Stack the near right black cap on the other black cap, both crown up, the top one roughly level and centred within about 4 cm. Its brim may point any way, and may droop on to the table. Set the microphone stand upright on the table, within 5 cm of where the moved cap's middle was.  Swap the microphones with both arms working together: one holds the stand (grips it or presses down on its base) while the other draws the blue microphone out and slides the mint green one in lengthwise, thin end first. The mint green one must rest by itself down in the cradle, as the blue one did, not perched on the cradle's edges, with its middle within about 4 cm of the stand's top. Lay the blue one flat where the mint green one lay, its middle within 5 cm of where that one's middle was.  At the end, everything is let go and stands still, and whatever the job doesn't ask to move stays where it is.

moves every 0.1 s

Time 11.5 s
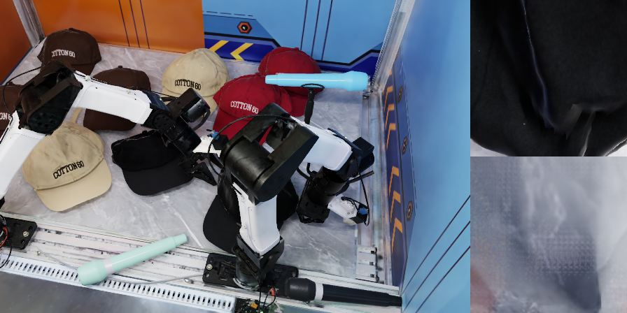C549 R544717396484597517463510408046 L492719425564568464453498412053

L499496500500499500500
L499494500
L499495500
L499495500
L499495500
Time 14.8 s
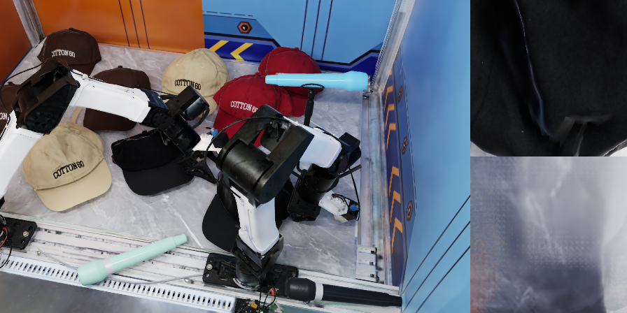C549 R539718398484598515465508407046 L492717425565568465454498411053

R485496505503501508500 L510497490499503496500
R483496504503501509500 L512495488500504495500
R480496504503500510500 L514493487500505494500
R479495504504500511500 L515492486500505493500
R476495504504500512500 L516491484500506492500
R474495504504500513500 L518489483500506491500
R471494505504500515500 L519488481500507490500
R471494505504500515500 L520488481500507490500
R471494505504500515500 L520488481500507490500
R471494505504500515500 L520488481500507490500
R471494505504500515500 L519488481500507490500
R471494505504500515500 L519488481500507490500
R471494505504500515500 L520488481500507490500
R471494505504500515500 L520488481500507490500
R471494505504500515500 L520487481500507490500
R471494505504500515500 L519488481500507490500
R468493505505500516500 L522483478500508488500
R465491506505500518500 L524478475500509486500
R465489507506500518500 L523474475500509486500
R465486507506499517500 L523470475500509485500
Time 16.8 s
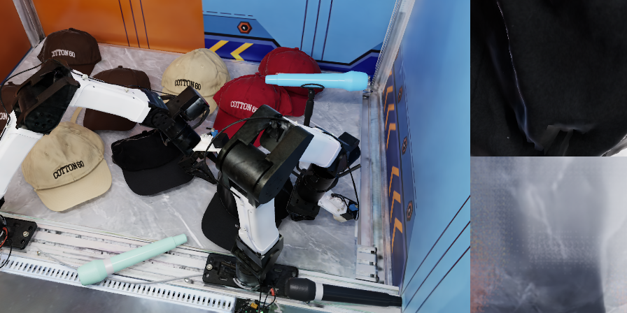C549 R538718398484597515465509407046 L492717425565568465454498411053

R464482509506499517500 L522464475500509485500
R464477510506500517500 L521457475501509484500
R463473511507500517500 L519452477501510484500
R462470511507501516500 L518447477500511483500
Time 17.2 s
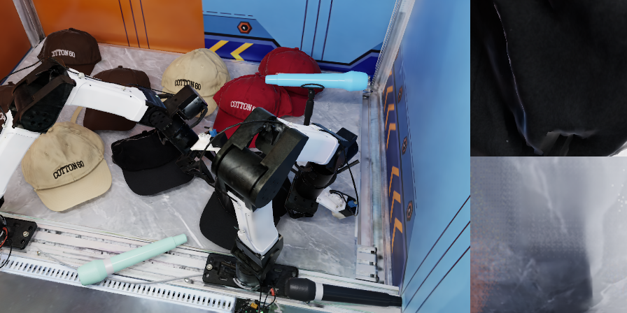C549 R537714398484597515466509406046 L490715425564569466455498411053

R458464512507503516500 L513442479499513484500
R453458513507504516500 L508438481499514484500
R451454513507505517500 L505434480498515484500
R451453512507506517500 L505430480498517483500
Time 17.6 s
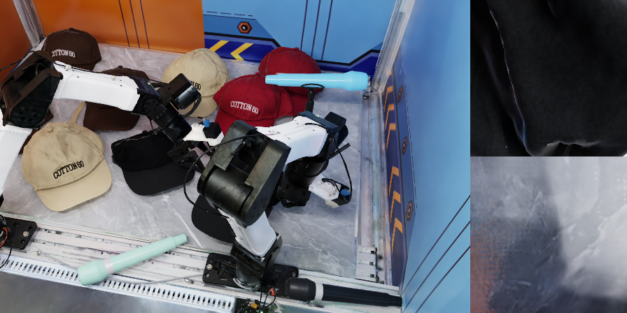C549 R533706400485597517466511407046 L486710426563570466455498411053

R451453513507506517500 L504428479497517482500
R451453514508505517500 L503428478496518482500
R451456517508503518500 L501432477495516482500
R452459520508502517500 L501435477495515482500
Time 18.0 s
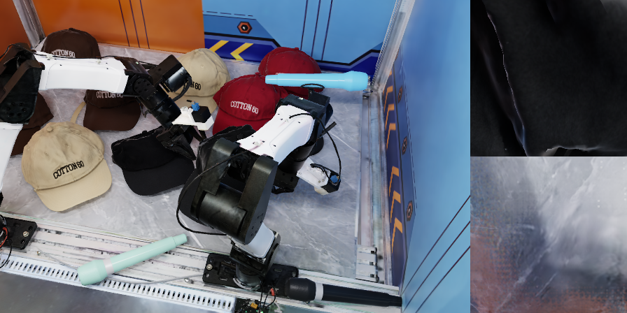C549 R525694402486597519463513408046 L479698430561571466452499412053

R451464525508498517500 L499440478495512483500
R451467530508496517500 L498443479496509484500
R450472535508493517500 L497449480497506485500
R449477538507489516500 L496455482499502486500
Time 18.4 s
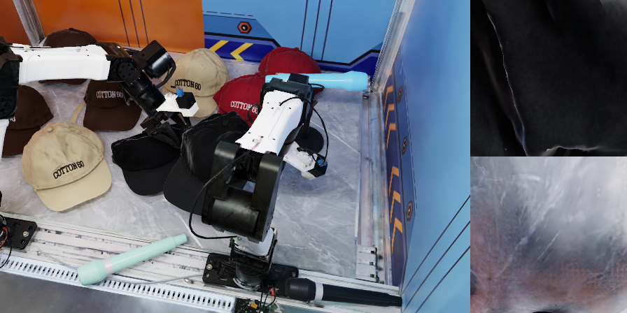C549 R517688406483597517467511406046 L470691432561573468456498410053

R448483542507486516500 L497461486501499487500
R447484545508484516500 L499464489502497487500
R446485547508483516500 L501465493504495486500
R444485550509482516500 L503466498505494485500
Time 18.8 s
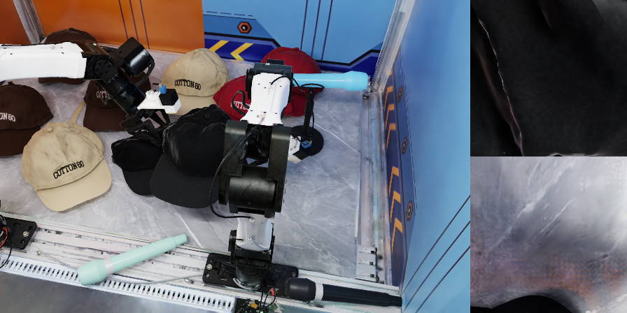C549 R508688414480597510481506402046 L458690433558578478470495405053

R442485550510481516500 L505466502506493485500
R441485550510481516500 L508465506507493485500
R438484549510480517500 L510466508507492485500
R436484547509479517500 L511466509507491484500
